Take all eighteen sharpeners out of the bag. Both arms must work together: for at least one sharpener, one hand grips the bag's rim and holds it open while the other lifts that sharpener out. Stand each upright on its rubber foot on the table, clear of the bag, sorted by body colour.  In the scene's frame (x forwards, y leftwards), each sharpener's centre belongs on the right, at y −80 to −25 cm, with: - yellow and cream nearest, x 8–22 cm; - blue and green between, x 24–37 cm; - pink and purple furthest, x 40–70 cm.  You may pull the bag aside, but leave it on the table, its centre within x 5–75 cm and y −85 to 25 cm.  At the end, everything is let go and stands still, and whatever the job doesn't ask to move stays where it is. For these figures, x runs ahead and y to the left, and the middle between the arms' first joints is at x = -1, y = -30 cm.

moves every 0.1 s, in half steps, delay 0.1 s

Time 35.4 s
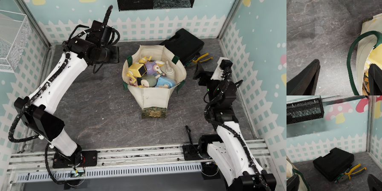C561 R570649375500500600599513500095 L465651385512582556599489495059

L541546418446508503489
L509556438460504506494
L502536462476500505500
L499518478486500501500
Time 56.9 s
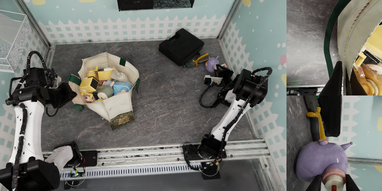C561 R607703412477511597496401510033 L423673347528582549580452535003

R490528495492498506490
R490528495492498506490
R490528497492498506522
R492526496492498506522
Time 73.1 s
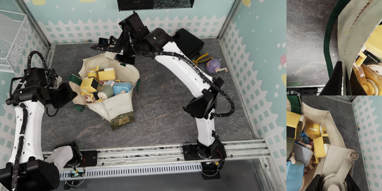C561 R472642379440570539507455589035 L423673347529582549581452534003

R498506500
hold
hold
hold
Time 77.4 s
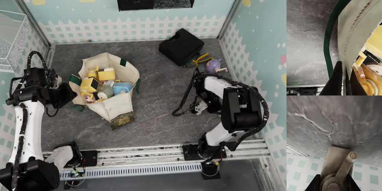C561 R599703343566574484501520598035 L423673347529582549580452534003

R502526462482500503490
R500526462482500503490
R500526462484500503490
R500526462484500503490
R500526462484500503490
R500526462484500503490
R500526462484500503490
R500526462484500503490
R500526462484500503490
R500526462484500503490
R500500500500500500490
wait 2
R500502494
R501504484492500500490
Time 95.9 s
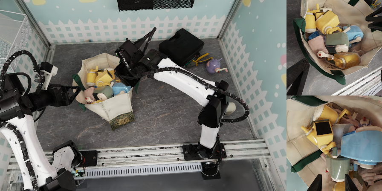C561 R472659363448581529567559455031 L431643340551552568586460466092

R480516507512502459500
R486528505513502447500
R499558514509504450500
R509580525506504456500
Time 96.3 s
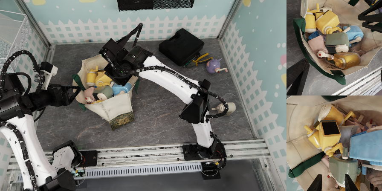C561 R463660365459585534575552459031 L431643340551552568585460467092

R519586527502504468500
R510574531503502480500
R504554530503500490500
R500548530502500494500
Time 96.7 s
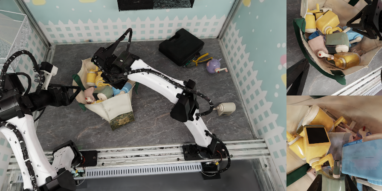C561 R463671366472590535581541459031 L431643340551552568585460466092

R501536526
R503528520
R505520514502500496468
R507516510502500496468
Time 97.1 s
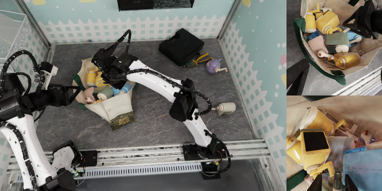C561 R462674369473589535582541459022 L431643340551552568585461466092

R509516511500502496487
R509516511500502496489
R507516510500502496489
R508514508500502496489
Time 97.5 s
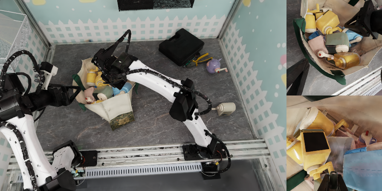C561 R462675369472589536582541460011 L431643340551552568585461466092

R508514508
R508514508
R508514508
R508514508
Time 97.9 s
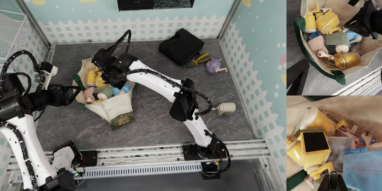C561 R462675369472589536582541460011 L431643340551552568585461466092

R508514508
R508514508
R508514508
R508514508
R508514508
R508514508
R508514508
R508514508
R508512508
R516498507
R526482509
R530452508502500502490
R536422506504500508490
R528380498507498522490
R523338491512496535490
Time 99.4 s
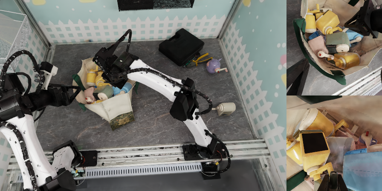C561 R462675369471590534582541460011 L431643340551552568586461466092

R517308485518494545490
R507294474519492553490
R498330472516492545490
R488376471510490535490
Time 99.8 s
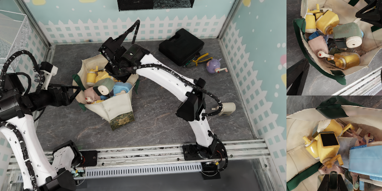C561 R466659370461584539576553462011 L431643340551552568586461466092

R485418477505492524490
R485434477503492520490
R485436479503492520490
R487436479503494520490
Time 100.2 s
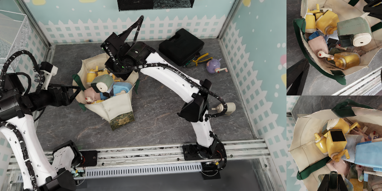C561 R466653369457581540574557464011 L431643340551552568586461466092

R489442481503494518490
R495454486503496514490
R499464490503498510490
R498472492504500508490
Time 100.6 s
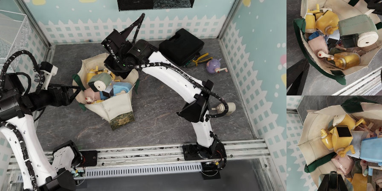C561 R465649368452579539571561465011 L431643340551552568585461466092

R498484498
R496498500
R498504502
R498508502
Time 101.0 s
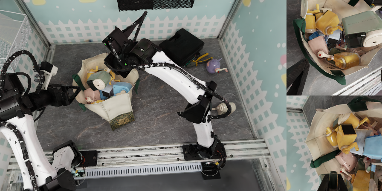C561 R465645367449576540569564467011 L431643340551552568585461466092

R500508502
R500508502
R500508502
R502508502
R500508500
R500508502
R500508500
R543482510496504502490
R587456519494508506490
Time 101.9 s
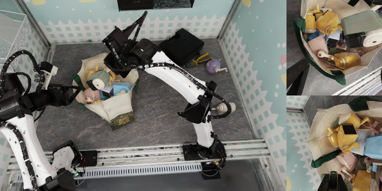C561 R464645367449576540569564466011 L431643340551552568585461466092

R629438521492510508490
R659424523493512510490
R668442513494510504490
R660474503492504496490
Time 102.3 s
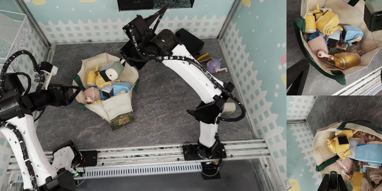C561 R484635373449574544562567459011 L431643340551552568585461466092

R652514499489500485490
R648540500487498479490
R646558500487496473490
R644564500488494469490
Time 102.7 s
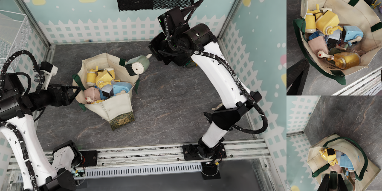C561 R510635377456578545562563453011 L431643340551552568585461466092

R640568500490490465490
R638572500490488463490
R638574500492484460490
R640572502492482458490
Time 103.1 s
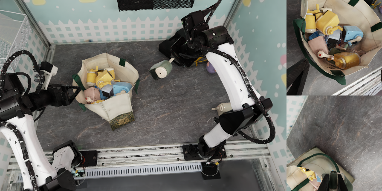C561 R534645379471586542570550448011 L431643340551552568585461466092

R644562504497478452490
R648554506499476448490
R654546509499474444490
R656538513501474440490
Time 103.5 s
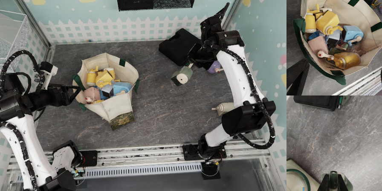C561 R557655381488591539581532451011 L431643340551552568585461466092

R660532513499472438490
R662530513498472434490
R658534509494472434490
R650542504492474435490
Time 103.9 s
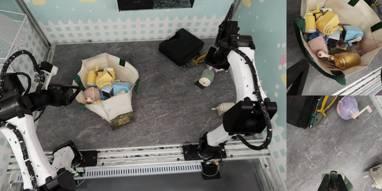C561 R582662384510591539591508458011 L431643340551552568585461466092

R618568501491478447490
R590586499492482458490
R554584501496486472490
R532570506499490482490
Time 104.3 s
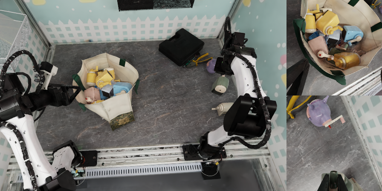C561 R598673382527589536593486465011 L431643340551552568585461466092

R522546509505494488490
R516534507507498490490
R514518503504500492490
R514506499502500494490
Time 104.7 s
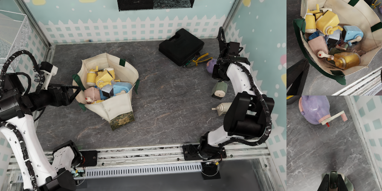C561 R600686383530588536593480470011 L431643340551552568585461466092

R512496499
R510498495
R511500491
R509502488
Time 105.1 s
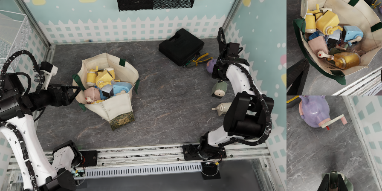C561 R601686384531587539593480469011 L431643340551552568585461466092

R509502488
R505502490
R502504492
R500504494
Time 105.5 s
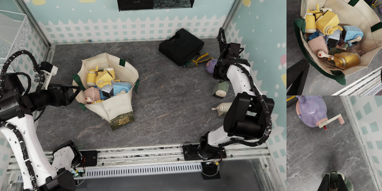C561 R602685383532586538593479469011 L431643340551552568585461466092

R498504494
R498502496
hold
hold
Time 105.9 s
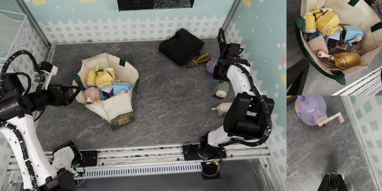C561 R602686383532587537593478470011 L431643340551552568585461466092

hold
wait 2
R500514502
R500530502
R500540502
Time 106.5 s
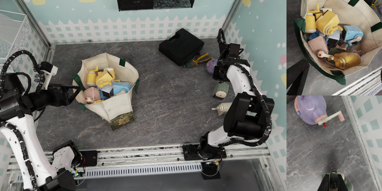C561 R602687382532587537593478470011 L431643340551552568585461466092

R500538508
R501530514
R503526516
R503518516
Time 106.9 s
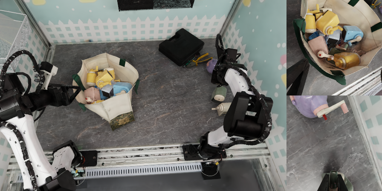C561 R601693380532588536593478470011 L431643340551552568585461466092

R501512514
R501508514
R501508512
R501510510500500502522
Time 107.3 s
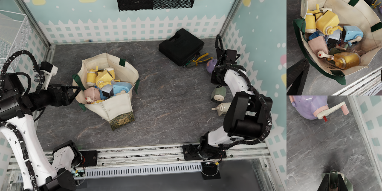C561 R602693381533587537593478470011 L431643340551552568585461466092

R499510510500500502522
R500510508500500502518
R500512506
R498510502
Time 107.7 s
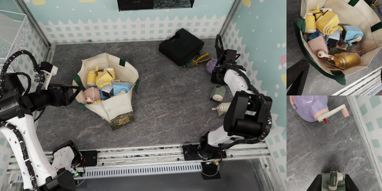C561 R602694382533587538593478470032 L431643340551552568585461466092

R498506500
R491474489
R481446479
R470398466
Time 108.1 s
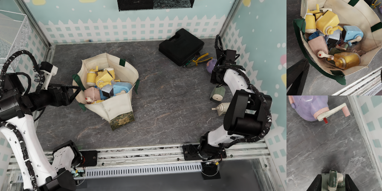C561 R602694382532587536593478470032 L431643340551552568585461466092

R464352458
R470376464
R482432465
R492490463488502499500
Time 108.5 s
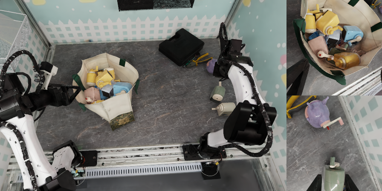C561 R598675381532585542593480469032 L431643340551552568585461466092

R494508472488502499500
R495502482492500500500
R495500488
R496498492
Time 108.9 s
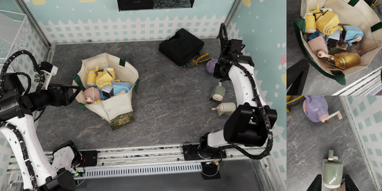C561 R598676377532587538593479469032 L431643340551552568585461466092

R498496496
R498494500
R500492502
R500492502
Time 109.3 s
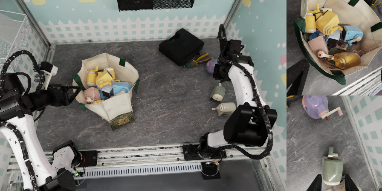C561 R597676376532588536593478470032 L431643340551552568585461466092

R502492502
R502492502
R502492502
R500492502
R500494502
R500496502
hold
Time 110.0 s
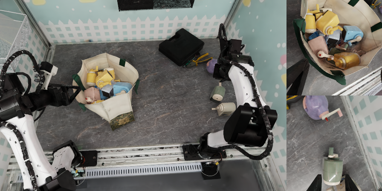C561 R597675376532587537593479470032 L431643340551552568585461466092

hold
hold
R470476498504492504500 L502502502490492499488
R440454497506482508500 L504504506478486499488
R396452488509468515500 L507508522466474500478
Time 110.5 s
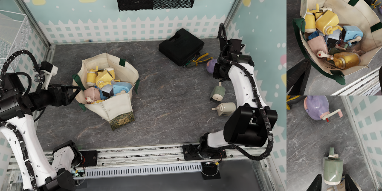C561 R595674377531587538593479471032 L432643340551553567585459467084

R367466477509458521500 L502514538456464502484
R350490464505452526500 L508532567446452503477
R346506457500450528500 L513544591440440505485
R346518451496448530513 L529556598438434507485
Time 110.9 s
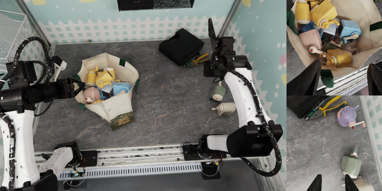C561 R576663374515584552599487491032 L438644344548567557586454481055

R347518449496446530513 L533560596441426509492
R347510447498446530517 L530558576447424509495
R347502447500444530511 L527548558453424509500
R346494451500444532516 L520546543462428508500
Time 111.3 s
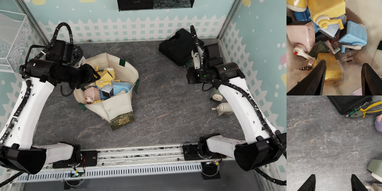C561 R555662368492583555599498517049 L448654356536584541589456512044

R346488453502446532510 L514554531463436508500
R346486453502446532515 L503560518471448508500
R344480453502446534510 L497558516479460509500
R348478451502446534516 L491538510490472507500
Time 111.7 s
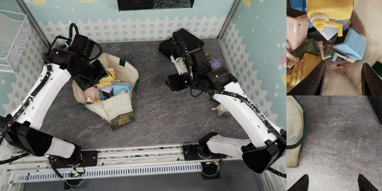C561 R529658358462578550587511549071 L455661361525592532581462545044

R348478451502446534511 L488528507496482508500
R358482454500450530516 L486522503497488510500
R368486457498456528511 L486520501497492510500
R411490475499470520506 L486518499497494510500
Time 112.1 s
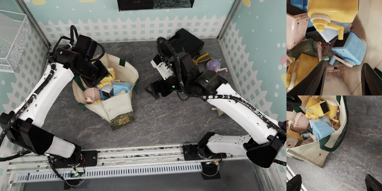C561 R508654349439570538568521570091 L456663362523592532578463551044

R445492489499482516500 L486518499495494510500
R472494500499492510500 L488516499498496508500
R480500503498494508500 L492510500498496506500
R484502501498496504500 L496508498
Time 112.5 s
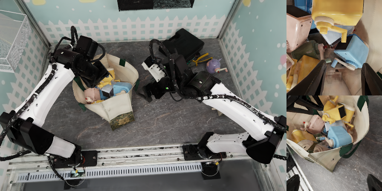C561 R501653346432566533561525576094 L454665362520593531578466553044

R484504501498496504500
R486506501
R490506501
R496504500
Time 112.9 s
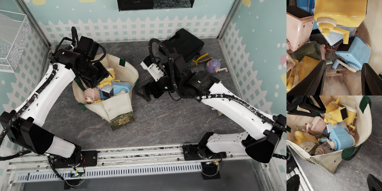C561 R500653346431565532559526576094 L454665362518593531578467554044

R500504500
R502506500
R502506500
R500506498
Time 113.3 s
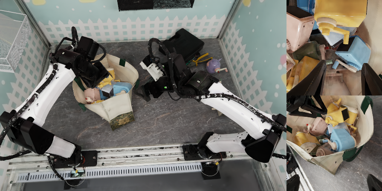C561 R499652346430564531559527576094 L454665362518593531578467554044

R502506498
R502506500
R502506500
R502506500
R502506500
R502504500
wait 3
L514524507502500500500
L525550515504498500500
